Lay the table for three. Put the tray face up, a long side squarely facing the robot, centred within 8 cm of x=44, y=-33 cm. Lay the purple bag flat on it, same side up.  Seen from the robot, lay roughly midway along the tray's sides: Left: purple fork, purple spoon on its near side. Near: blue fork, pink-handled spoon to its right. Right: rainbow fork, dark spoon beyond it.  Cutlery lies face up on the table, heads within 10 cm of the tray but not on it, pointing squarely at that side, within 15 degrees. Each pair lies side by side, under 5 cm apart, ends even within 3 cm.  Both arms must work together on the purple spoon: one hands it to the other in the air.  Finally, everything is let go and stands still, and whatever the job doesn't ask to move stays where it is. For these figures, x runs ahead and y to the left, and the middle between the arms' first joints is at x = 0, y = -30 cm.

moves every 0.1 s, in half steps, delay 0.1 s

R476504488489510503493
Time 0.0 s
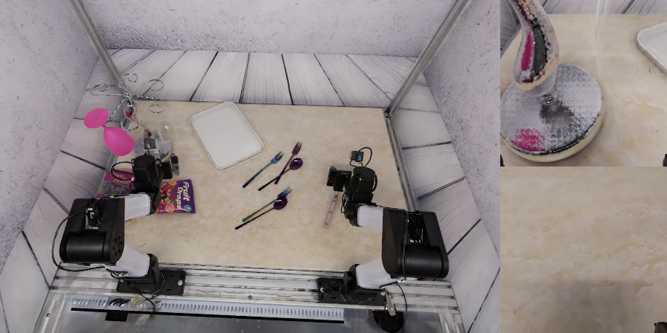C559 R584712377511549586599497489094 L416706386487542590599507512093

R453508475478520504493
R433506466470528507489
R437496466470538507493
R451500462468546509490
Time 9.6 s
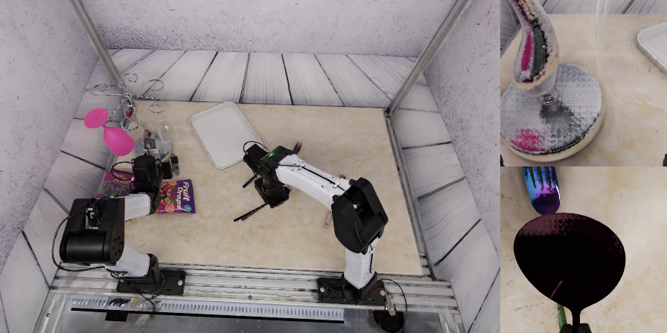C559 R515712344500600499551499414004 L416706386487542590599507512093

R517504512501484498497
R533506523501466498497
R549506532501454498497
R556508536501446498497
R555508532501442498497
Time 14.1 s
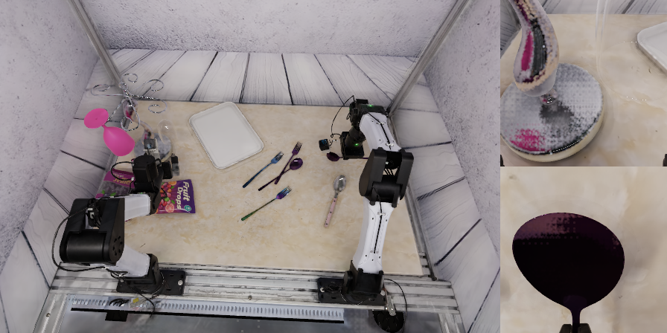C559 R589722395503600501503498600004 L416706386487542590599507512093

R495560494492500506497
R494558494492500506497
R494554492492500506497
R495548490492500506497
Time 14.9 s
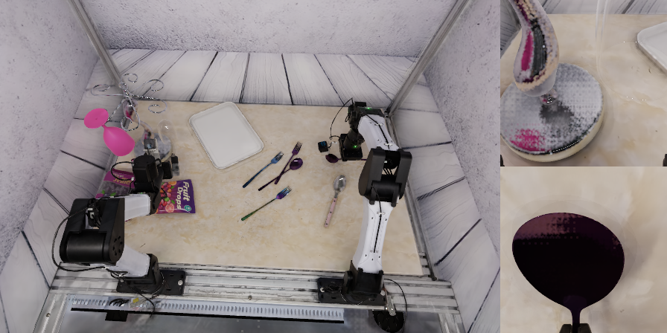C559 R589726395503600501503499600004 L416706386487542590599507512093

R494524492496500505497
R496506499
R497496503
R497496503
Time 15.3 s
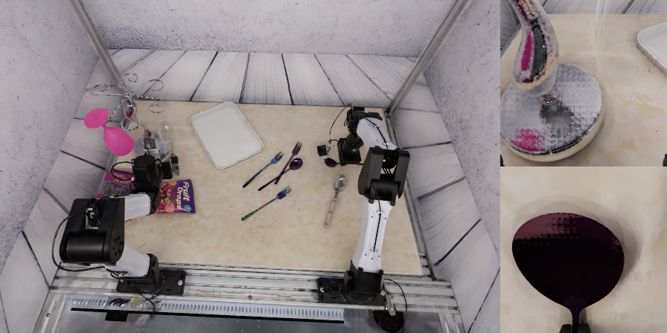C559 R589731393501600498503502600004 L416706386487542590599507512093

R497496503
R497496503502500501516
R497496503502500501516
R497496503502500501513
R499496502
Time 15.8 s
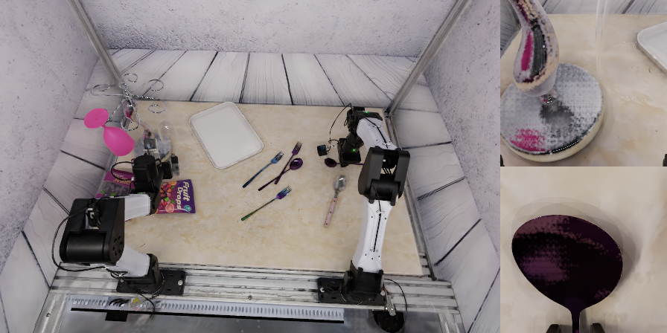C559 R589731393500600498503502600019 L416706386487542590599507512093

R499496504
R501496503
R501468503
R501440503
R499412502
R499390502
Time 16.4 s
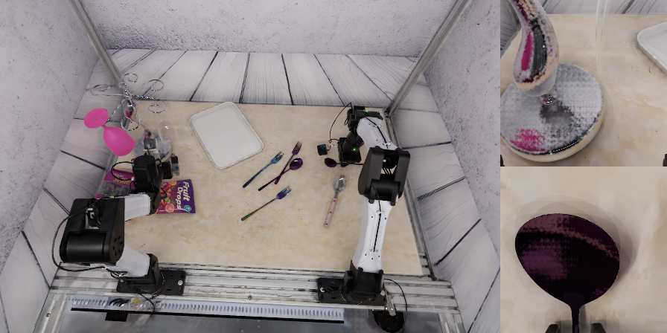C559 R589728394500600498503502600019 L416706386487542590599507512093

R484400484498516499500
R469416465495532503500
R457442451492546504500
R444454451494552505500
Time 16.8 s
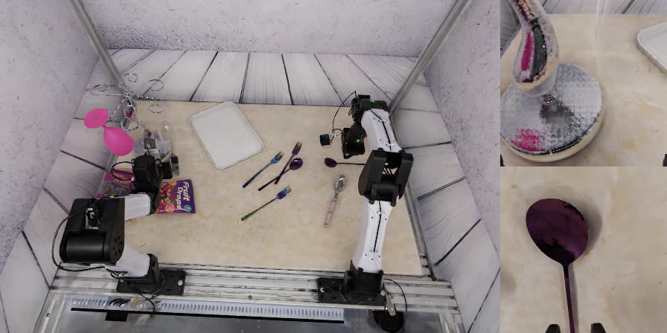C559 R588717394500600500511500599019 L416706386487542590599507512093

R440466456499556504500
R444474464501560504500
R448478471505564504500
R450478478508564502500
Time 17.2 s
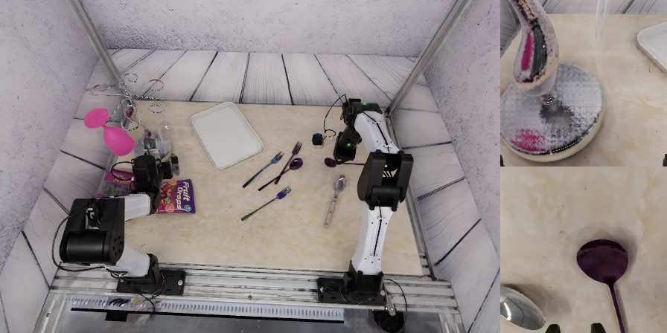C559 R579715386497600496534504594019 L416706386487542590599507512093

R450478480510564503500
R449478484510564501500
R448478486510564501505
R448480486510564501505
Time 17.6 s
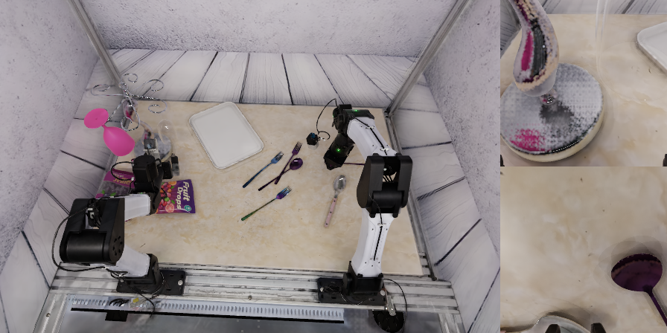C559 R571716381496600498558504581020 L416706386487542590599507512093

R449480484512566502500
R449480482512566502500
R450480484512566502500
R452480487512566502500
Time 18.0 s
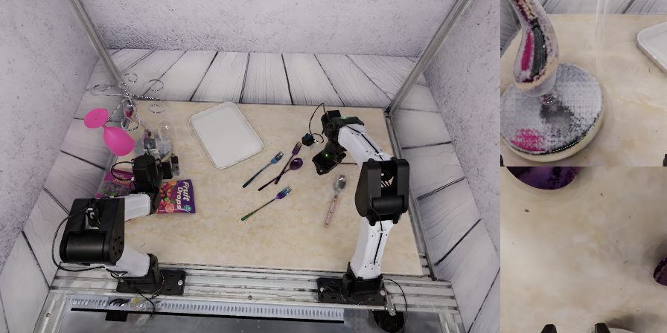C559 R562716376496600501578503562024 L416706386487542590599507512093

R452482487512566502500
R454482486513566500500
R454480486513566498500
R456480486513566498500
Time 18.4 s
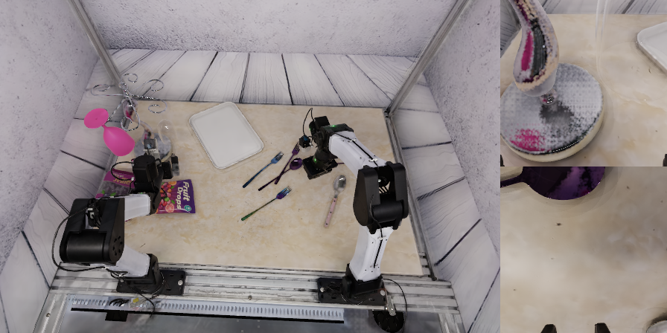C559 R554717371496600503592503538024 L416706386487542590599507512093

R458482487514566496505
R460482487514568496505
R462484488514568496500
R462482488514568496500
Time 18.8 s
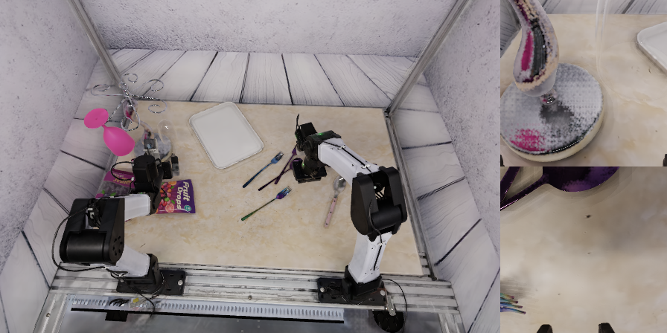C559 R545717366498600506599501512028 L416706386487542590599507512093

R462482486514568494500
R462482486514568494500
R462482486514568494500
R463482484514568494500
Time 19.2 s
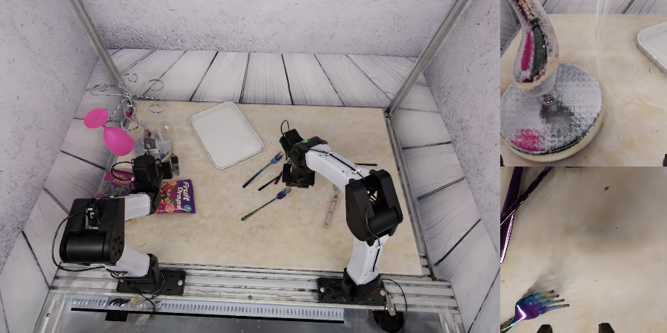C559 R537718362501600508599500484028 L416706386487542590599507512093

R465484485513568492500
R466484483513568492500
R465486485513568492500
R464488487511568491500
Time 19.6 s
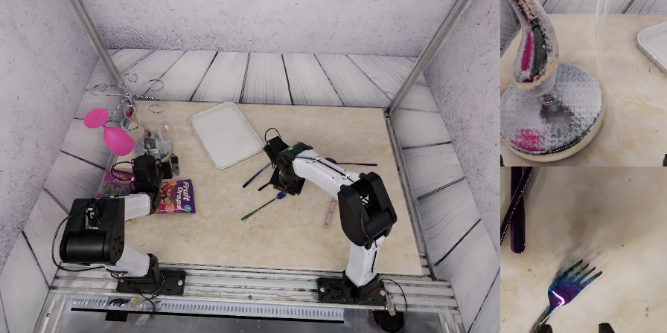C559 R529718357505599510591500457028 L416706386487542590599507512093

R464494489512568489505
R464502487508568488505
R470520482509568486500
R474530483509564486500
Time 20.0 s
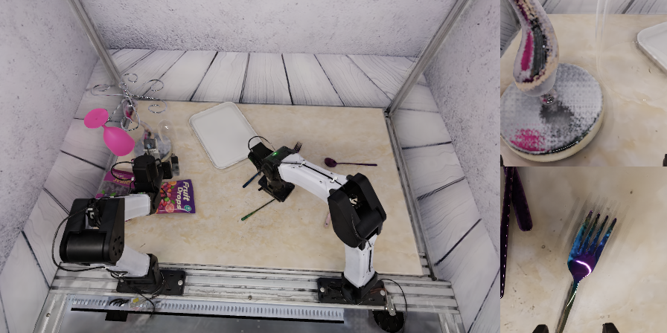C559 R520718353509599510575500434033 L416706386487542590599507512093

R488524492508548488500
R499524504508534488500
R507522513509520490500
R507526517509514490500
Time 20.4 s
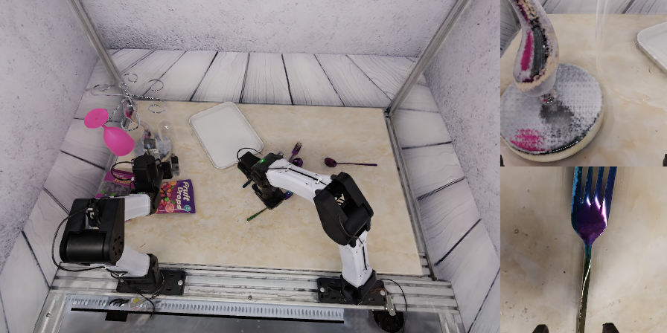C559 R516724350514599507560498420033 L416706386487542590599507512093

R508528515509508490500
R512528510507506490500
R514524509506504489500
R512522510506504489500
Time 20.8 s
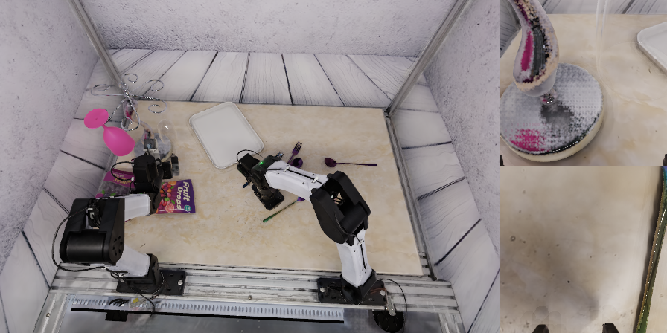C559 R516727351513599508557499418033 L416706386487542590599507512093

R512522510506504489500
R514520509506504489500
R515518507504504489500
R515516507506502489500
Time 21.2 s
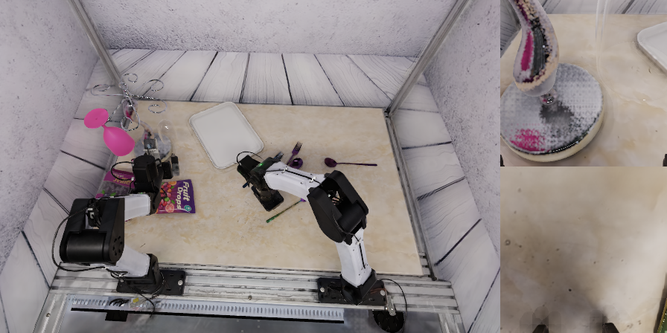C559 R516730351513599509557500418033 L416706386487542590599507512093

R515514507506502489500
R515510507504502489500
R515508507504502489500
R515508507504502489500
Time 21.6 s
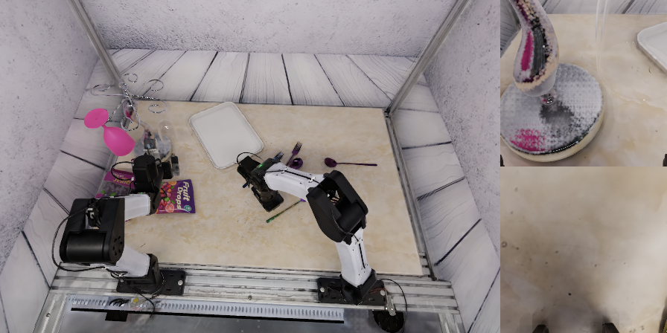C559 R516730351513599509557500418033 L416706386487542590599507512093

R515508507504502489500
R515508507504502489500
R515508507504502489500
R515508507504502489500
R515480507504502489500
R515452507504502489500
R523426505504504489500
R529406509506504489500
R557414505507504492500
R582428501509502492500
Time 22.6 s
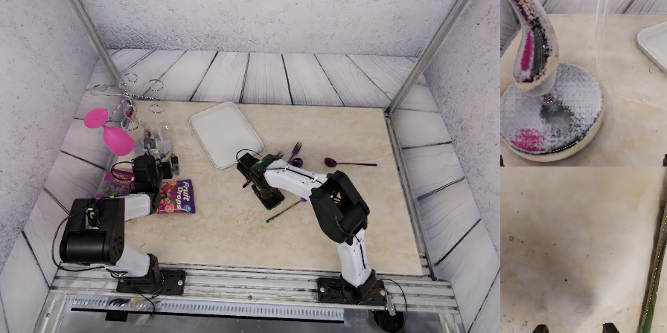C559 R516724350514599507557498418033 L416706386487542590599507512093

R603454499507504490500
R611478495504502489500
R596504501506500489500
R580516504507498492500
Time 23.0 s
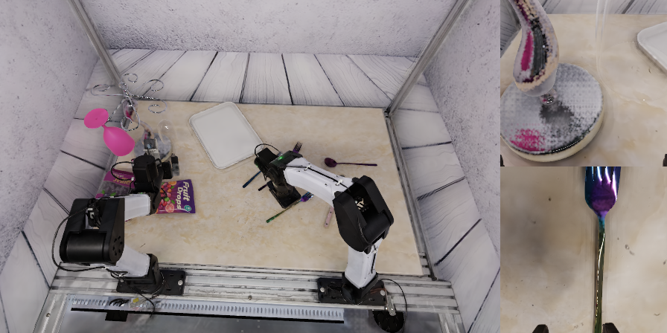C559 R530719348515599506553498416033 L416706386487542590599507512093

R555512511509496492500
R530514518513494493500
R514514523513494493500
R510518520513496493500
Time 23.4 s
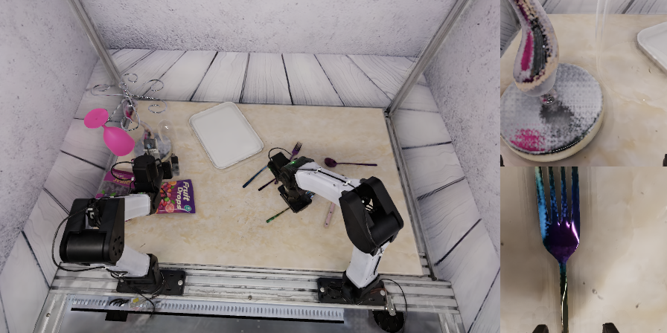C559 R538725347515599505554496416033 L416706386487542590599507512093

R510516520511498493500
R514518517509500492500
R514516515507500492500
R515518513506500489500
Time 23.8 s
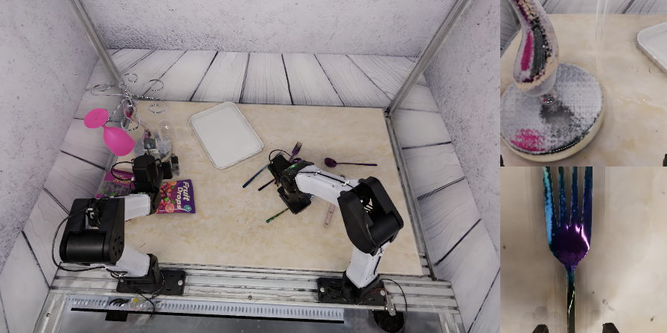C559 R537727348513599508555500416033 L416706386487542590599507512093

R517518512504500489500
R518516510504500489500
R518514508504500489500
R518512508504500489500
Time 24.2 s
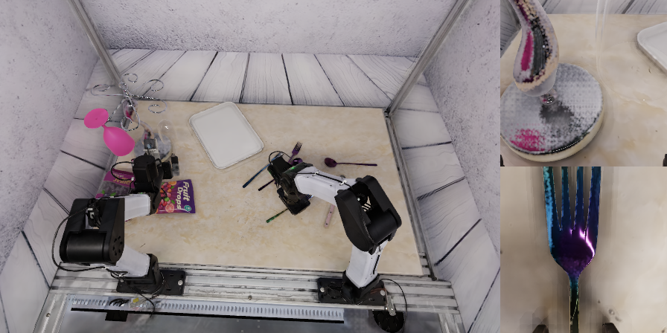C559 R537730348513599509555500416033 L416706386487542590599507512093

R518510510504500489500
R518508510502500488500
R518508508502500488500
R518508510502500488500
R518508510502500488500
R518508510504500489500
R518508510504500489500
R518508510502500488500
R518508508502500488467
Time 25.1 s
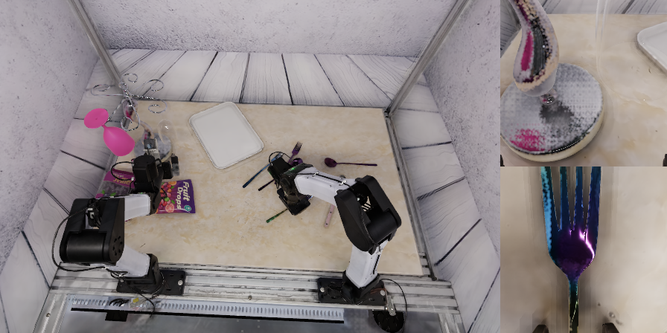C559 R537730348513599509555501416033 L416706386487542590599507512093

R518508508502500488467
R517508512504500489487
R515508513506500489500
R515508513506500489500
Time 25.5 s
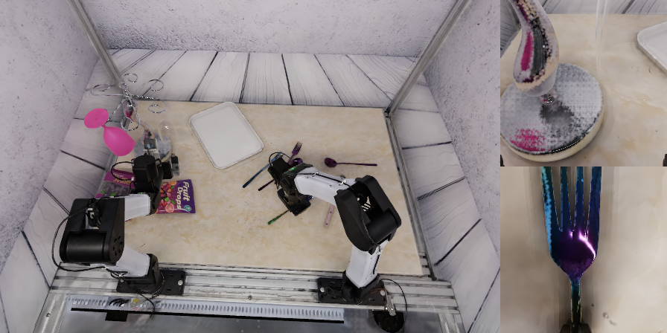C559 R537730347514599508555499417004 L416706386487542590599507512093

R515506513505502491500
R515486513505502491497
R515464513505502491497
R515442513505502491497
R511420512505500491497
R513406511504492495497
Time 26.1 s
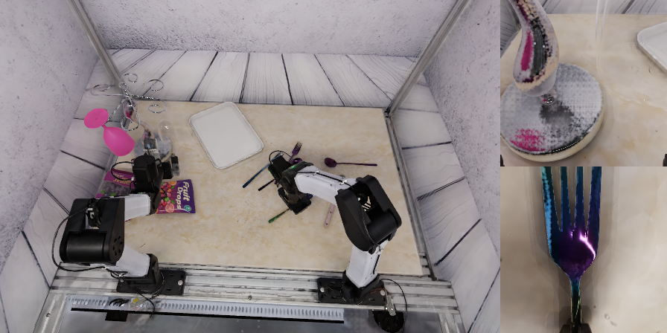C559 R538728349516598509555499416004 L416706386487542590599507512093

R518398508504484495497
R532414512503470497497
R541434515501458496497
R545456516501448496497
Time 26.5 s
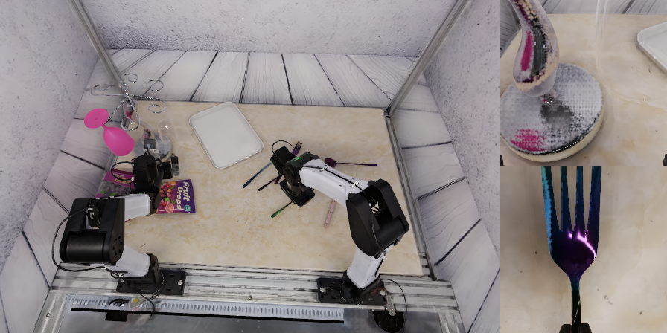C559 R540719351515598511561500421004 L416706386487542590599507512093

R542468520501442496497
R538474518503438499497
R535478522503436499497
R530478524504434501497
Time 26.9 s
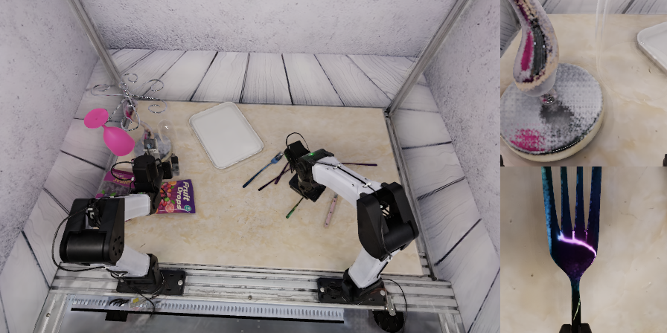C559 R548717354514598513578497438004 L416706386487542590599507512093

R528478526505434504497
R525476527505434504497
R524476529507434504497
R524476531507432504497
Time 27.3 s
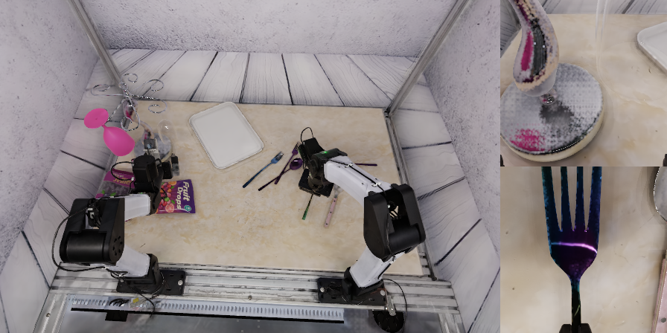C559 R555717358510598514593496462004 L416706386487542590599507512093

R523478528506432506497
R523476528506432506497
R521476528506432506497
R520478529506432506497
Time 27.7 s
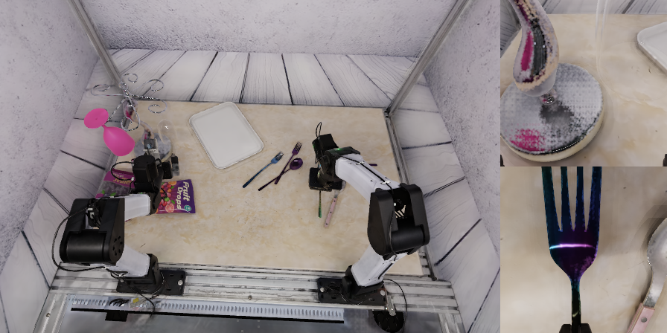C559 R561718361504599516599497490004 L416706386487542590599507512093

R519478531507432504497
R520478536507434504497
R519480540506434506497
R519482540506434506497
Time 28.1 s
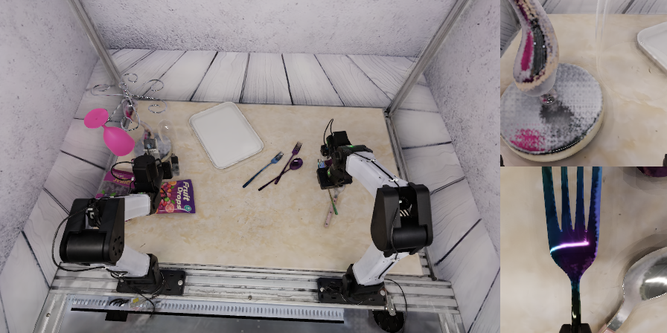C559 R567718364499599516598498519004 L416706386487542590599507512093

R520482536506432506497
R519482531505432506497
R518482531504432508497
R518482529502432507497
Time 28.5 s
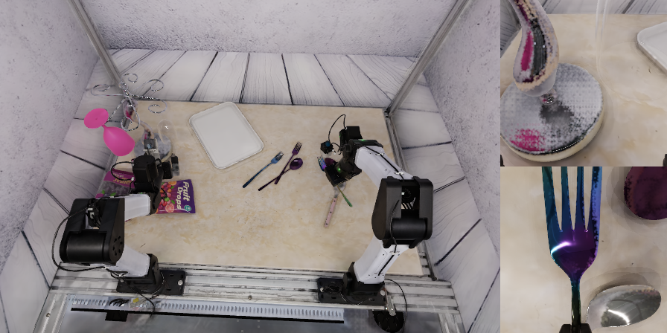C559 R573718369494599515589499546004 L416706386487542590599507512093

R517482526502434507497
R518482522502434507497
R517484520502434507497
R519484521501434509497
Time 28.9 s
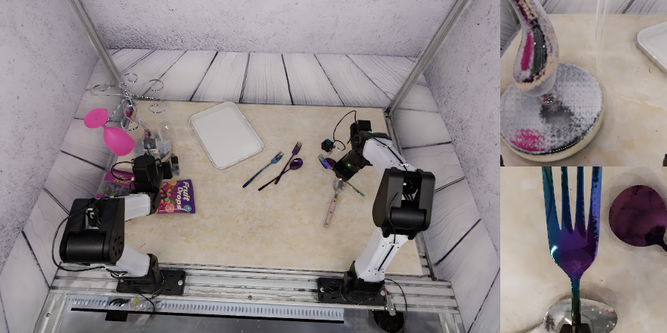C559 R579718374489599513572499570004 L416706386487542590599507512093

R517484518499434508497
R517484518499434508497
R516484516499434508497
R517488514498434508497
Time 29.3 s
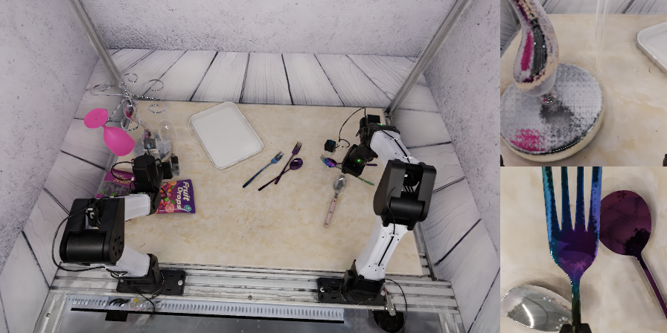C559 R585718379486599509548499588004 L416706386487542590599507512093

R517492512497436510497
R518504510497436510497
R517514505497438510497
R505508497497454510497
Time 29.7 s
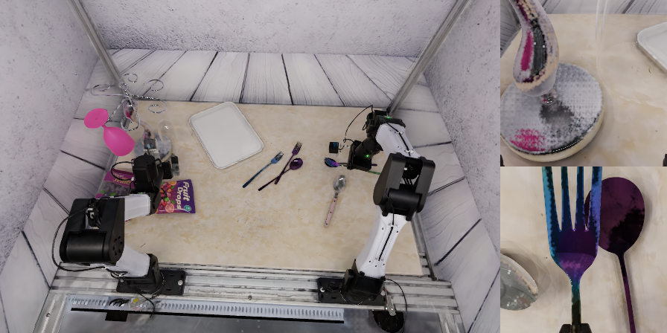C559 R591720383484599504521499598004 L416706386487542590599507512093

R494512494497470510497
R485510493497482510497
R485512495499490510497
R484516497499494510497
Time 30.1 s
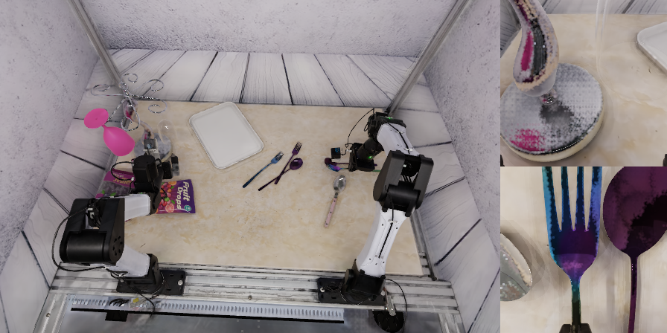C559 R593724383484599500506501600004 L416706386487542590599507512093

R484516497499496508497
R485516495498496508497
R485514495497498510497
R485514493497498510497
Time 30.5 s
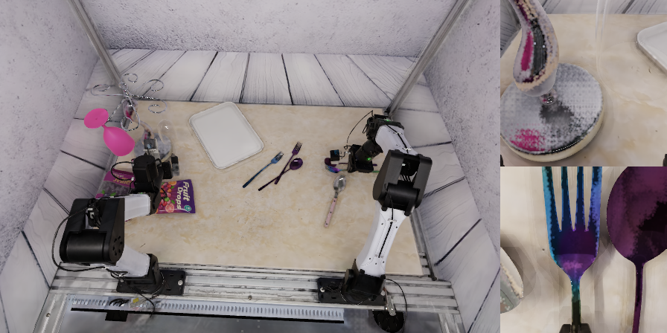C559 R593727384483599501504500600004 L416706386487542590599507512093

R485514493497498510497
R484510491497500510497
R485506493497500510497
R485500493497500510497
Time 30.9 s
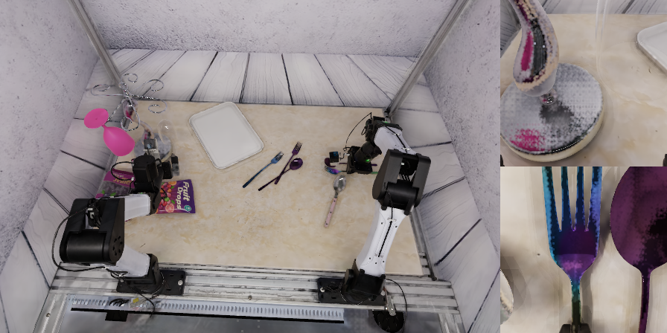C559 R593730384483599500503500600004 L416706386487542590599507512093

R485498493497500510497
R485496493497500510497
R485496493497500510497
R485496493498500508497
R485496493498500508497
R485496493498500508497
R485496493498500508516 L529504501494508498500
R487498494498500508516 L558506502488514498500
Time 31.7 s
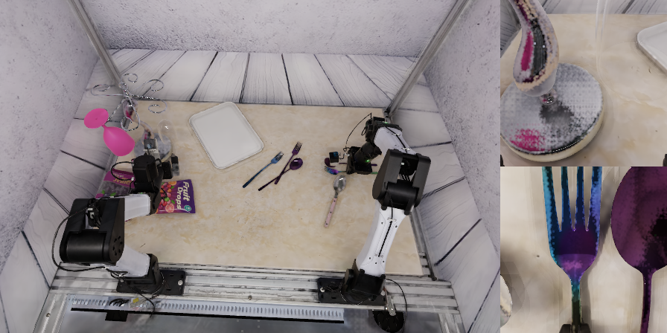C559 R592730384482598500503500600005 L417706386487542590599507512093

R494470494497500503513 L581508503482520498491
R504444499 L588502507482522496491
R510424503502500492500 L582500505480520496491
R514412509505500491500 L581504503480520498500
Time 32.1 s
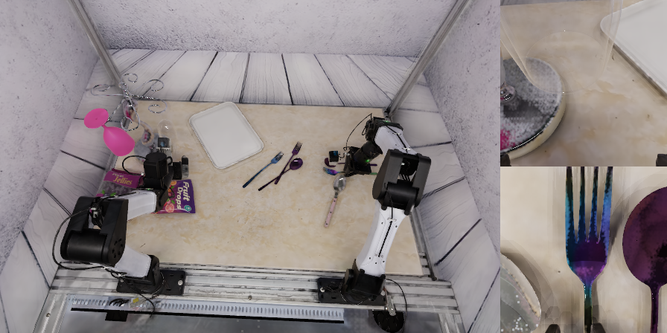C559 R590727382476597497504504600019 L429708386497549587600507500084

R513408504505500491500 L586508500477520499493
R513400504505500491500 L587512498475522498495
R513418504507500490500 L585518497473522500493
R513440500506500489500 L583526497472522502495
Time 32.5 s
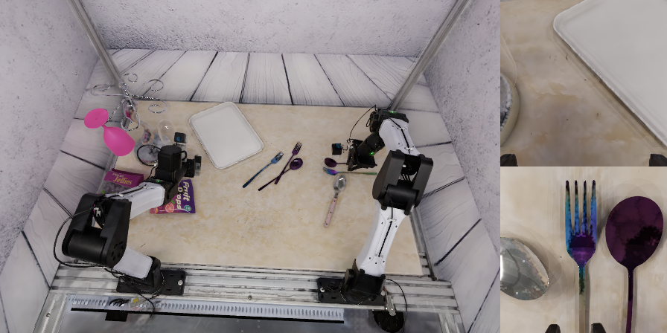C559 R590718383475597497504504600019 L443707387507556583599506487076

R513460498506500489500 L586528494472522502493
R515466505507500490500 L588526494472522502495
R516466509510500488500 L588524494472522504493
R515466511510500488500 L588522494472522504495
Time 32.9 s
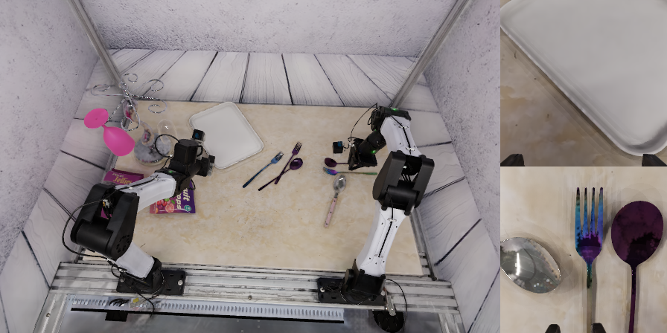C559 R590716381475597495504506600019 L457709388516565575596506474068

R515470511510500488500 L587522492471522506493
R516476509509500490500 L585524489471524506495
R511490504504500493500 L583526489472524508493
R508500502 L583526489472524508495
